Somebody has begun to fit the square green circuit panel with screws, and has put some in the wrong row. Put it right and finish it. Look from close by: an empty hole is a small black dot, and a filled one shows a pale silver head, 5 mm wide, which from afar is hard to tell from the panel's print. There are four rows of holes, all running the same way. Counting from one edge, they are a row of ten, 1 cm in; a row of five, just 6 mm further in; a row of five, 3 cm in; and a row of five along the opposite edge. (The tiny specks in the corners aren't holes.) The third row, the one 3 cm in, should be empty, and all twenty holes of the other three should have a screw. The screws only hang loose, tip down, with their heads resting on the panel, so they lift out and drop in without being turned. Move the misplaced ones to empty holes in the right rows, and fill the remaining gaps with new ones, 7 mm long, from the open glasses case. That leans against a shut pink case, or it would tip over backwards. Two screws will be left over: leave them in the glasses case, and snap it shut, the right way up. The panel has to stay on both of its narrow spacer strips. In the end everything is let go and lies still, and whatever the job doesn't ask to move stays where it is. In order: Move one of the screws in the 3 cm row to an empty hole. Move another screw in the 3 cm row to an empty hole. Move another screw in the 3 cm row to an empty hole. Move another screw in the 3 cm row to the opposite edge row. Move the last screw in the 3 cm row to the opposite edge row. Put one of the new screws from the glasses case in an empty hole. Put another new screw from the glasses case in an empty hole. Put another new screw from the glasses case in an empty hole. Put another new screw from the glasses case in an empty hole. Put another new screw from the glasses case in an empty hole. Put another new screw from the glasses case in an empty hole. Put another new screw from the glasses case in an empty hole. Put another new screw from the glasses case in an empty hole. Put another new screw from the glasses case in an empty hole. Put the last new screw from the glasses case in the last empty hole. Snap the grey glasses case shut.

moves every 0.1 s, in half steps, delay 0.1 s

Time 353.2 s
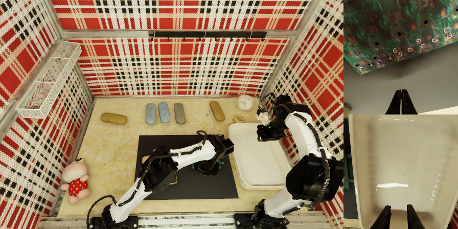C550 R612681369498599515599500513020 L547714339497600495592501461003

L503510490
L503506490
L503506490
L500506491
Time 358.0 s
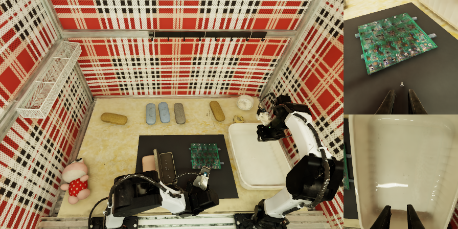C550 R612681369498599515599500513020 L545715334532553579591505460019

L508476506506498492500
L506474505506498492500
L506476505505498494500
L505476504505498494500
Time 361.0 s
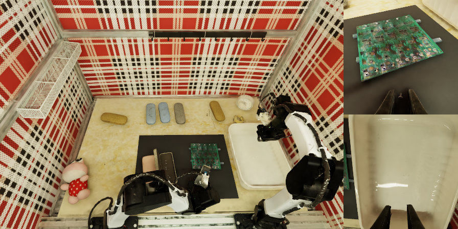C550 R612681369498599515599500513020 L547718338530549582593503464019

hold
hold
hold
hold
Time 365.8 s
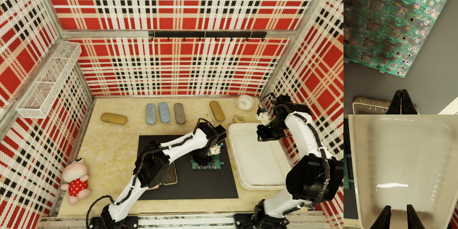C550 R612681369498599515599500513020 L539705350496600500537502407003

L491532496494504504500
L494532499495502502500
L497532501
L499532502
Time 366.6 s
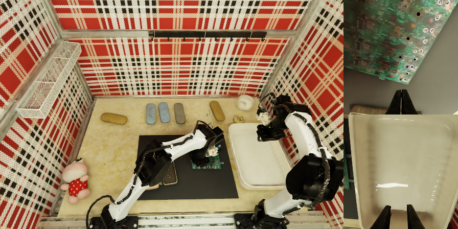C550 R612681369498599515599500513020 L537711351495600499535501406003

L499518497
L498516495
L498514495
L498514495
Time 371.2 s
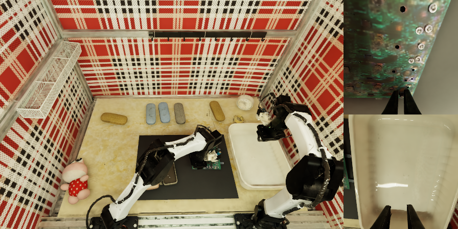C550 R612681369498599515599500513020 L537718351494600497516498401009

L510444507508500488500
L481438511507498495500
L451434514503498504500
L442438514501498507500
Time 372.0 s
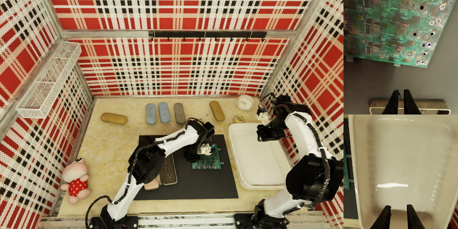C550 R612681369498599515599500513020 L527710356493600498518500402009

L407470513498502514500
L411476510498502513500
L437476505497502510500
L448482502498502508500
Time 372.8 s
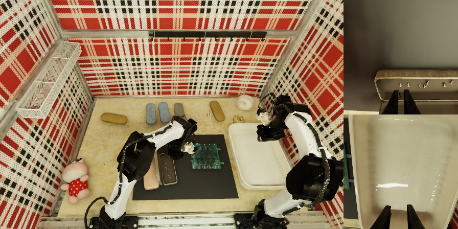C550 R612681369498599515599500513020 L506711358481598494518497402009

L479486503
L488488503504500502500
L490490502
L492492503
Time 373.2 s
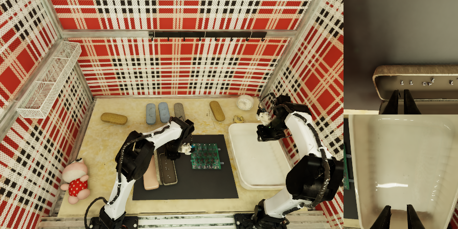C550 R612681369498599515599500513020 L503712358479598494517497401009

L489496499
L491490500
L494484504
L497478505
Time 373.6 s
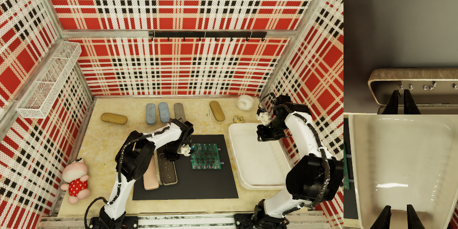C550 R612681369498599515599500513020 L502715358478597493517497401009

L496478505
L496478503
L496478503
L496478503
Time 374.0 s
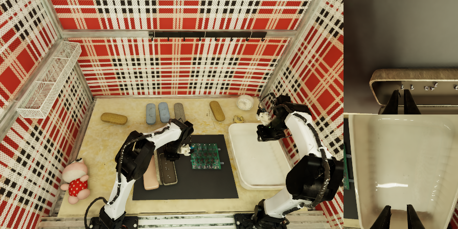C550 R612681369498599515599500513020 L502714358479598494517498401009

L496482500
L498488499
L498494499
hold
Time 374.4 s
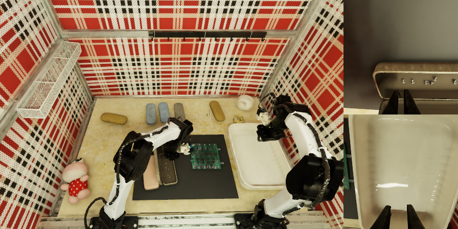C550 R612681369498599515599500513020 L502712358479598495517499402009

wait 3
L500506500
L496512498
L495518497
L492524498
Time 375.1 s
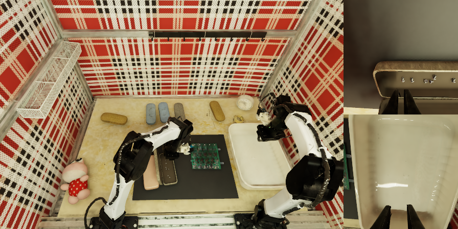C550 R612681369498599515599500513020 L501712358479598495517498402009

L492526498
L496524500
L497518501
L500514500
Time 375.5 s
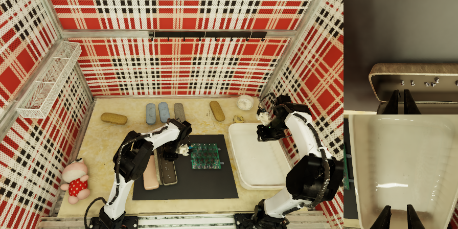C550 R612681369498599515599500513020 L500714358478597494518498402009

L500512500
L498510499
L498510499
L498510499
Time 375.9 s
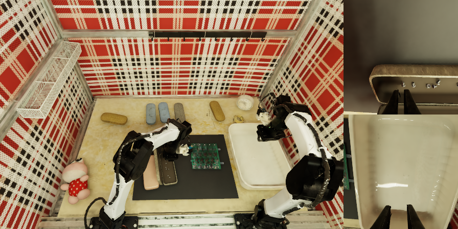C550 R612681369498599515599500513020 L500715358479598495518499402009

L498508499
L500504500
hold
hold
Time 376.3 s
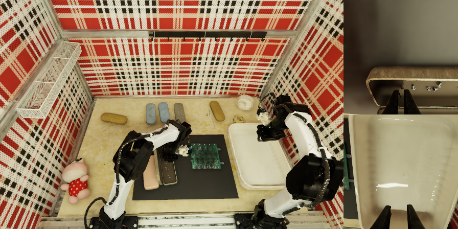C550 R612681369498599515599500513020 L500716358479598495517498402009

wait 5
L499506497
L497512496
L497516496
L498516499
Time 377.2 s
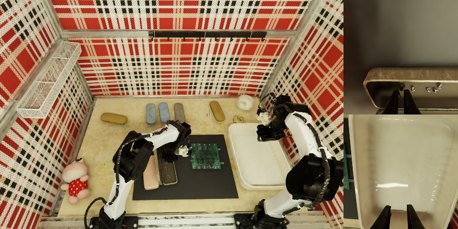C550 R612681369498599515599500513020 L500717357479598494517498402009

L501510503
L500506504
L500504504
L501504503
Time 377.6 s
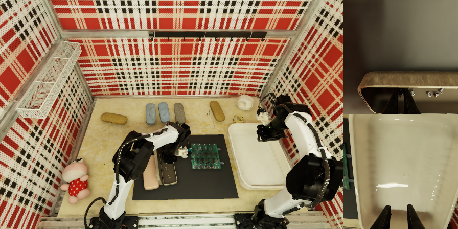C550 R612681369498599515599500513020 L499718357479598495517498402009

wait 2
L500506500
L500506500
L500504500
L500504500
L500504500
L500504500
L500504500
L500504500
L500504500
L500504500
L500504500
L500504500
L500504500
L500504500
L500504500
L500504500
hold
L502502501500500500495
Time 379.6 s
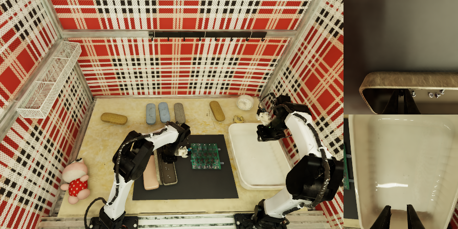C550 R612681369498599515599500513020 L499719357479598495517499402009

L502500501500500500495
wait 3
L502500501500500500507
L505478507507500495500
L510456511513500491500
L511440514517500488500
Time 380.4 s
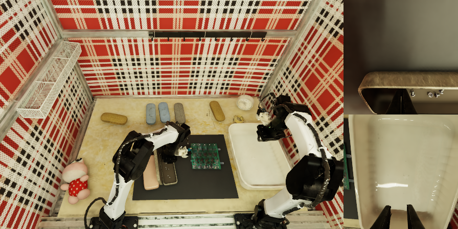C550 R612681369498599515599500513020 L500718357480598496517499402004

L511426514518500486500
L529412496511484490500
L548406479505468494500
L566418465500456496500
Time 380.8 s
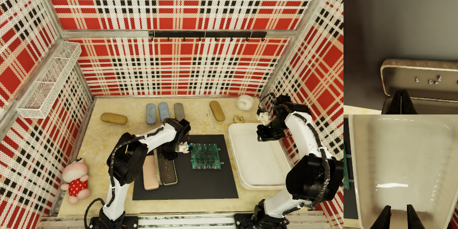C550 R612681369498599515599500513020 L503708360485599504522507403004

L574438447495452497500
L549472444488458503500
L544496441482454505500
L551502440482452505500
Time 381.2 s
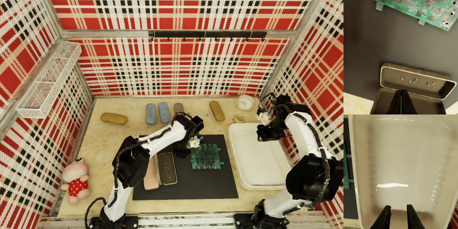C550 R612681369498599515599500513020 L515699356488599505536509407004

L552498447486456502500
L562496446488456501500
L566496441488454501500
L559498446488456501500
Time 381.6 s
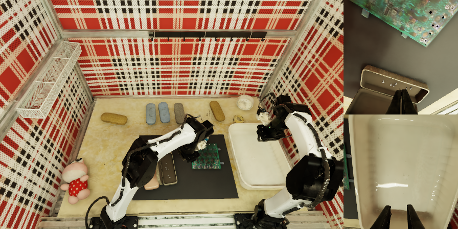C550 R612681369498599515599500513020 L524700351488599500553506415004

L561504443488454503500
L561508443487450505500
L551508449488456503500
L552520447488454503500
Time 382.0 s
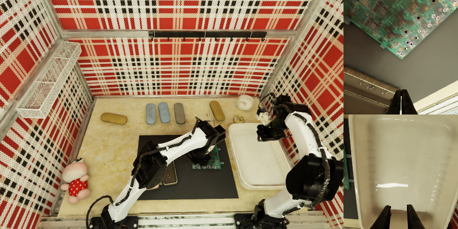C550 R612681369498599515599500513020 L536701345490599496567504426004

L548528446487450505500
L541524457489458504500
L531538464489458504500
L519542469489458504500
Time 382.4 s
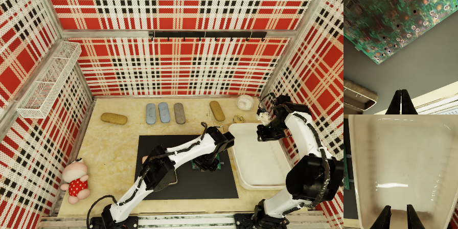C550 R612681369498599515599500513020 L544705339492599492580502440004

L518544477490458502500
L511550481492470503500
L508548484492480503500
L506542487495488502500
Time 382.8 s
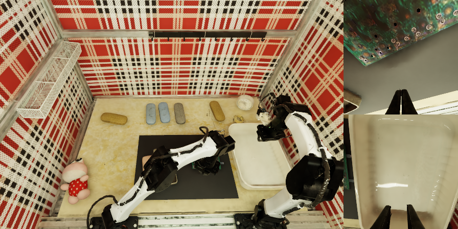C550 R612681369498599515599500513020 L546710337493599489588501453004

L505534489495492502500
L503530488495494502500
L502530487495494502500
L500530487494494504500
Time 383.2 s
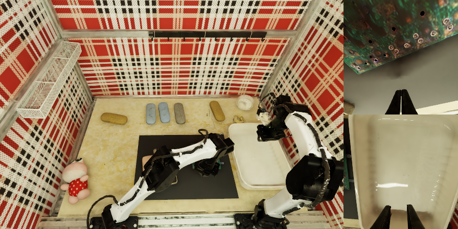C550 R612681369498599515599500513020 L547714337494599489589500455004

L500528487494496504500
L501522489494496504500
L499518488494496504500
L498516486494496504500
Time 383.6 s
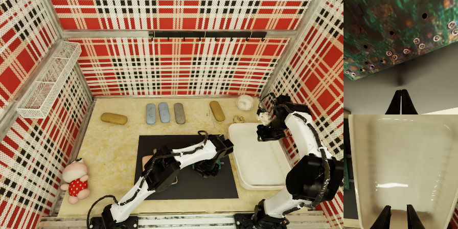C550 R612681369498599515599500513020 L547717338495599489590500456004

L495512487494496504500
L495512487493496505500
L495508487494496504500
L497506488496496505500
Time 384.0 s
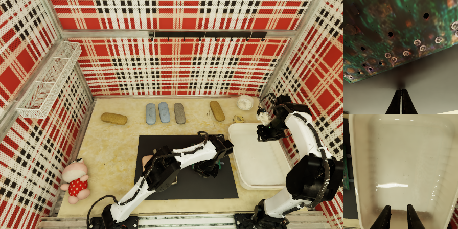C550 R612681369498599515599500513020 L547718337494599488590500456004

L496502489
L495502491
L496500494
hold
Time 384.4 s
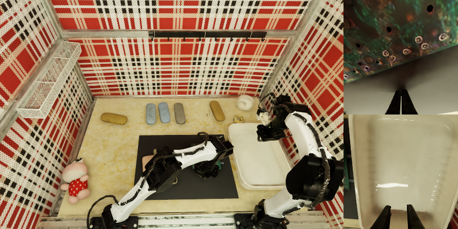C550 R612681369498599515599500513020 L547719336493599487591500458004

hold
hold
hold
hold
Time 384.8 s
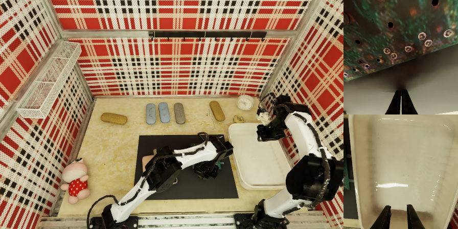C550 R612681369498599515599500513020 L546718336493599486591501458004

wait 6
L500500500500502500514
L500500500500502500510
L500500500500500500505
hold
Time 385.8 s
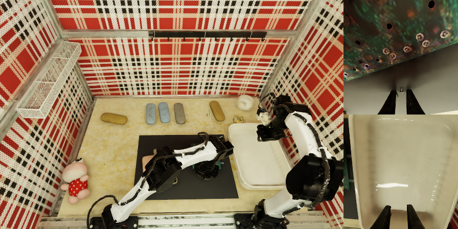C550 R612681369498599515599500513020 L547718336493599486591501458014

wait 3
L500458500504500497505
L500416500509500495505
L499406497523500489500
L497408496537500483500
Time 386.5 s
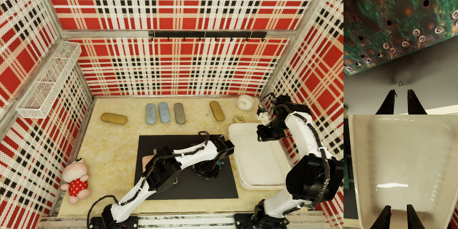C550 R612681369498599515599500513020 L547715335493599487590501457018

L495424497548498479500
L505442509556496472500
L515462520558494468500
L516474526560492467500
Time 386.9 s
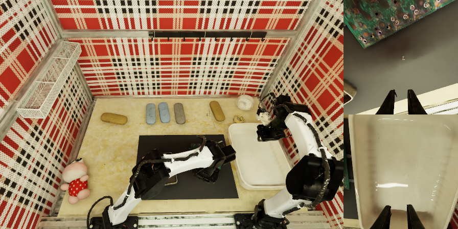C550 R612681369498599515599500513020 L543707330499600507589504454018

L524472529561492465500
L525466530563492462500
L528458529564492460500
L527454531562492459500
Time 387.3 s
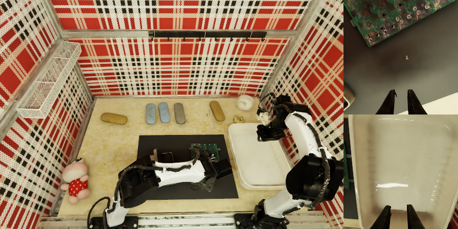C550 R612681369498599515599500513020 L541709328506596527589508454018

L527452531563490457500
L526452528563490457500
L523450527563490457500
L525446526563490457500
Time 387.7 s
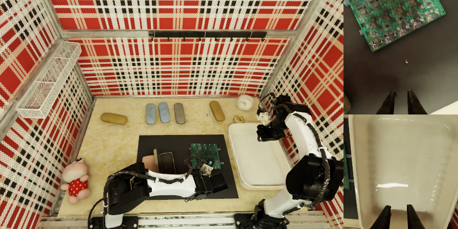C550 R612681369498599515599500513020 L541710328516586549589509455018

L523442527562490454500
L523440527562490454500
L520442527557490456500
L522442528551492458500
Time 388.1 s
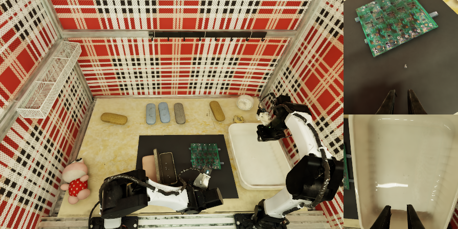C550 R612681369498599515599500513020 L541711327525569568590510457018

L522456533539492465500
L519472534526492473500
L517480528519494480500
L510492525513494486500
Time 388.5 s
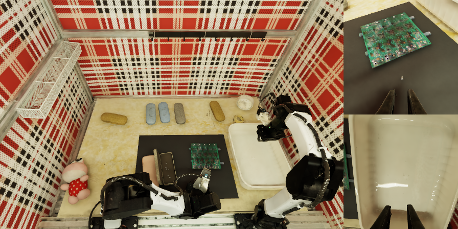C550 R612681369498599515599500513020 L545710329532555577591506458018

L505494522510494489500
L501496525510494489500
L501496525509494491500
L499498524509494491500
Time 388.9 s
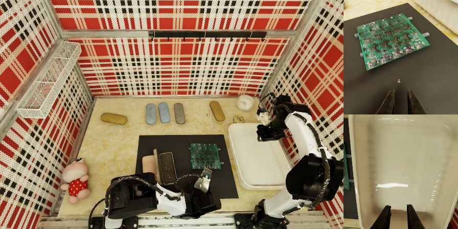C550 R612681369498599515599500513020 L546712330533554578591505458018

L500498522509496491500
L501494521507496490500
L498490517506496492500
L499486515506496492500
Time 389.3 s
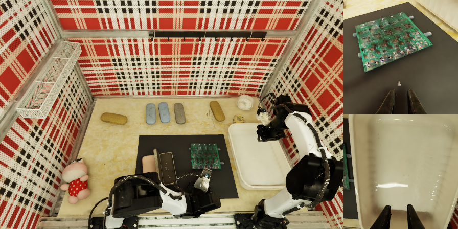C550 R612681369498599515599500513020 L546714332532553578591505459018

L498486513506496492500
L498486513506496492500
L498486513506496492500
L497488512505496494500
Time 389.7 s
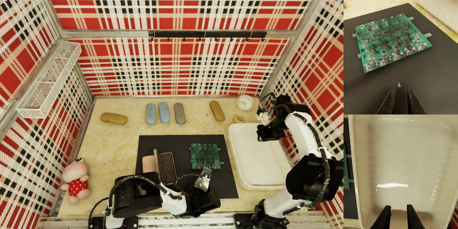C550 R612681369498599515599500513020 L546714332533552579591504459018

L497488510504496495500
L499490506
L499492502
L499494502
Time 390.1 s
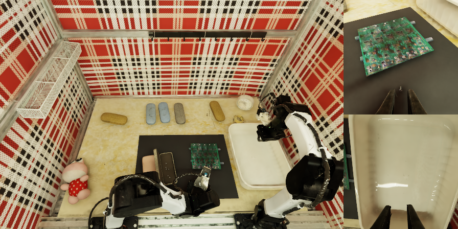C550 R612681369498599515599500513020 L546713334533550580592503460018

hold
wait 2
L501508503
L503518508
L504524511
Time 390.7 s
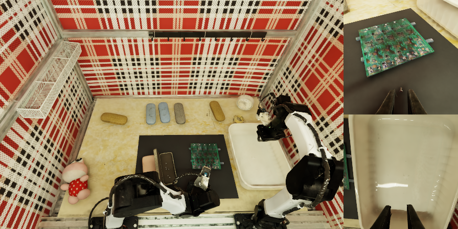C550 R612681369498599515599500513020 L546712334533549580592503461018

L505532509
L504532506
L505530503499504502500
L507528503
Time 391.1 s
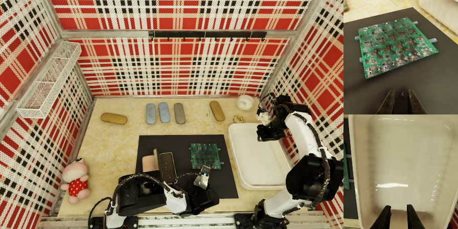C550 R612681369498599515599500513020 L546715336532549581592503462018

L507530503
L508526502497506501500
L507520499496506500500
L506516496496506500500
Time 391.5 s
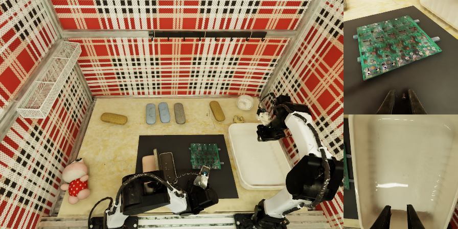C550 R612681369498599515599500513020 L546717337532548582592504462018

L507516495496506500500
L507516495496504500500
L505516494496504500500
L504514495
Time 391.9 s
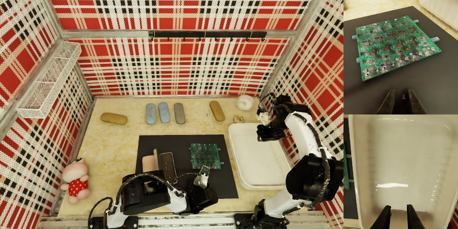C550 R612681369498599515599500513020 L546718337533548581592504461018

L504510495
L504504497
hold
hold
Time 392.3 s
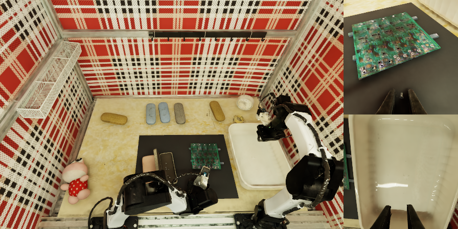C550 R612681369498599515599500513020 L547719337534549580591503460018

hold
L500502500500500500495
L500502500500500500495
L500502500499500502494
L500502500499500502495
L500502500499500502495
